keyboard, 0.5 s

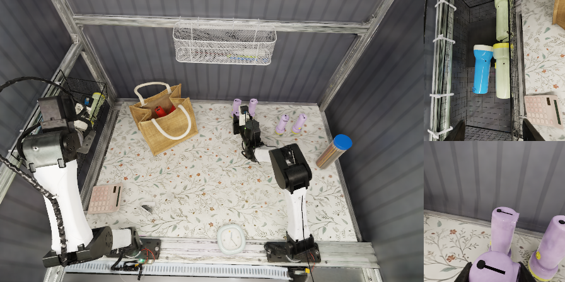R 135 863 680, -21 17 96, 97 -4 22, 39. L -410 561 370, -47 69 55, 81 59 -4, 53. Camera 968, 0 85 53, 100 0 0

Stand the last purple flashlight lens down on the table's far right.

R> x39
